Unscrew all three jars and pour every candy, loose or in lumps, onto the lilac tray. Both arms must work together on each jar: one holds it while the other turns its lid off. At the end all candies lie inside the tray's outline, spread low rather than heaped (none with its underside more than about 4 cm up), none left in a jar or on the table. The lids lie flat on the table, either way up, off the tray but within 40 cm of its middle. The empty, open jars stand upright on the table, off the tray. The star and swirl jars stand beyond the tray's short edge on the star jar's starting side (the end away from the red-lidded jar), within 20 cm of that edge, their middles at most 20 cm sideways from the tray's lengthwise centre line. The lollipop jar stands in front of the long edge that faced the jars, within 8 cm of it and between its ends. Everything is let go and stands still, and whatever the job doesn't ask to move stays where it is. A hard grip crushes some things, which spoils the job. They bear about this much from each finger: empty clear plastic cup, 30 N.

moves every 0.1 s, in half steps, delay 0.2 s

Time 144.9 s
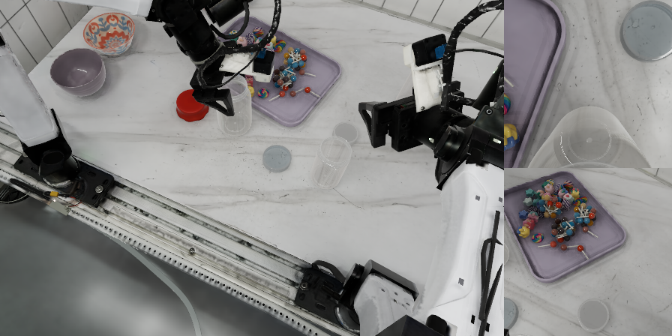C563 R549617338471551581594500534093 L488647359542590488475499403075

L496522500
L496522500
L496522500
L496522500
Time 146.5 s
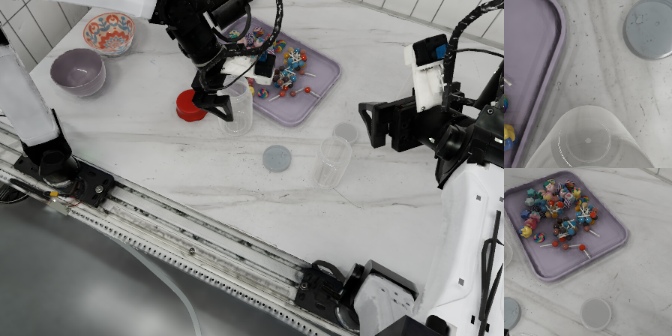C563 R549617338471551581594501533093 L488649359540591489475499403093

L498410501
L488378508
L473362508
L442384514
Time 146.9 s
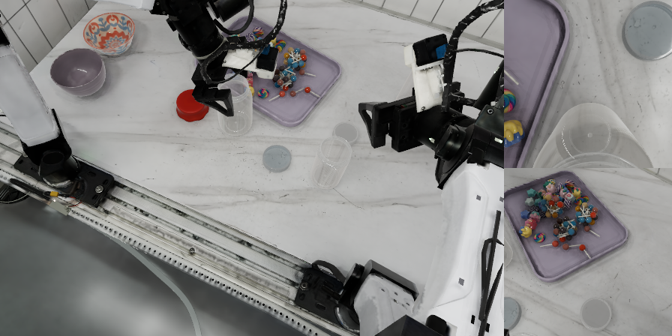C563 R549617338470551581594501533093 L489643360539591489475499403093

L420410522
L413440523493504503500
L415452522494506501500
L422454521494510496500
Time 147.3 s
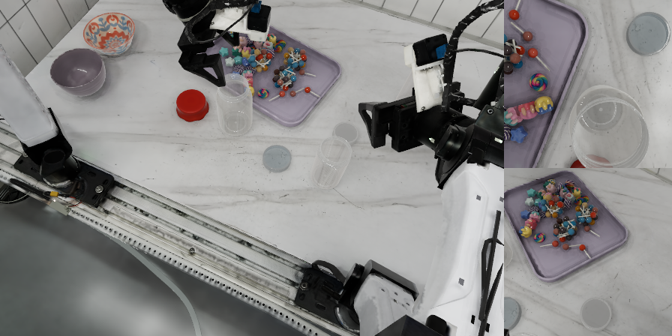C563 R549617338470551581594501533093 L483628365540591491478500402093

L426454521497510493500
L448458511497510493500
L458460504498510492500
L465462501498510492500
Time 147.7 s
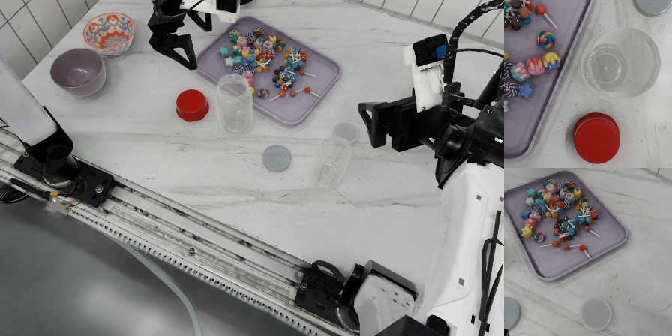C563 R549617338470551581594501533093 L471625372537592490479498402093

L463462506498508490500
L469460504498508490500
L474462501498508490500
L479464497498508490500
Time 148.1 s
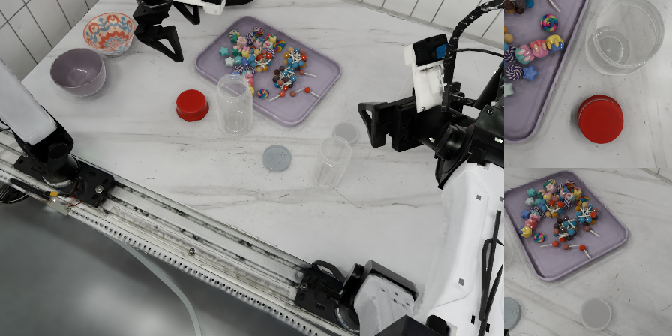C563 R549617338470551581594501533093 L466623375537592489478498402093

L480466496498506490500
L483468497498504490500
L483466497499504489500
L486466498499504489500
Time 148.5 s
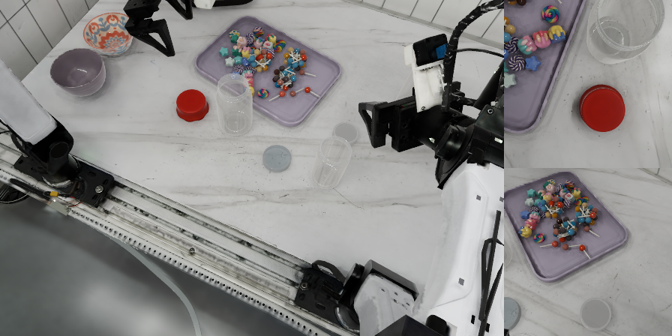C563 R549617338471551581594501533093 L463622376537592489477497403093

L490466493499504489500
L494468492499504489500
L498470490499504489500
L498470490499504489500
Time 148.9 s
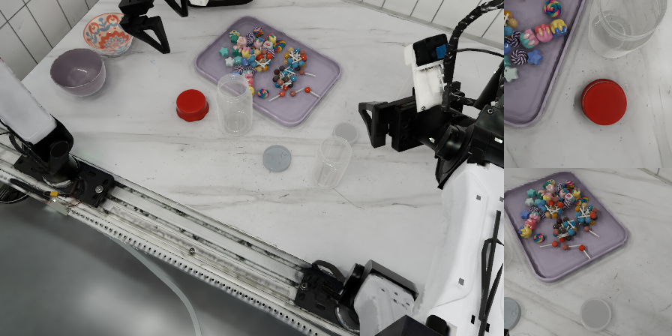C563 R549617338471551581594501533093 L461622377537592489477497403093

L498470490499504489500
L498470490498502490500
L498472492498502492500
L499482494
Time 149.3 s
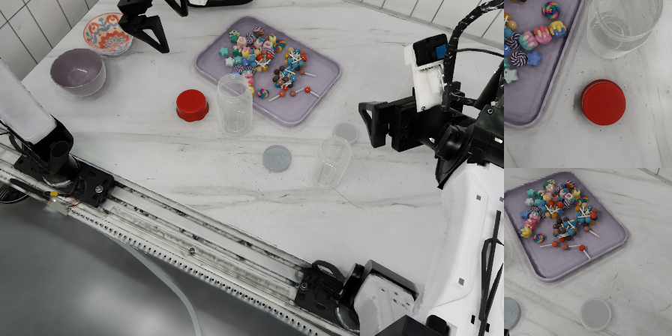C563 R549617338471551581594501533093 L461621377538592488476498403093

L499494494
hold
hold
hold
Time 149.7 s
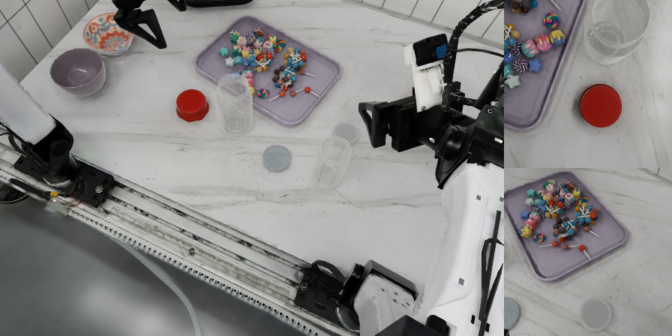C563 R549617338471551581594501533093 L461618376541590487475498403093

hold
hold
hold
hold
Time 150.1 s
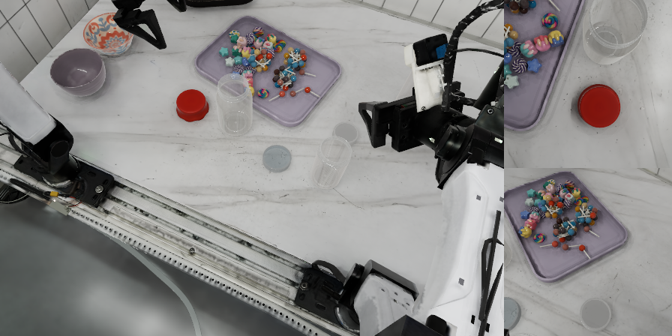C563 R549617338471551581594501533093 L460618376541590487475498403093

hold
hold
hold
hold
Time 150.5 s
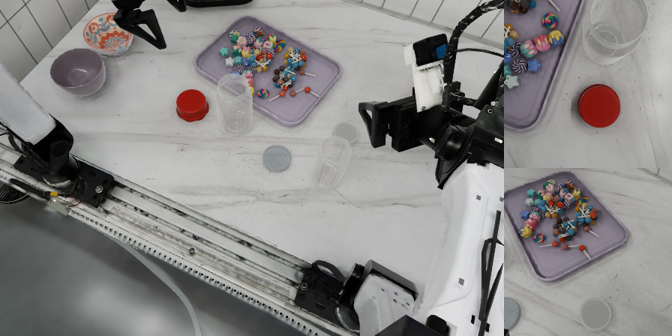C563 R549617338471551581594501533093 L460618376541590487475498403093

hold
hold
hold
hold
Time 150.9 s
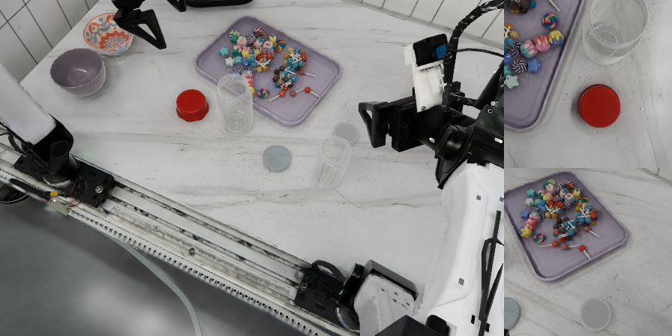C563 R549617338471551581594501533093 L460618376541590487475498403093

done
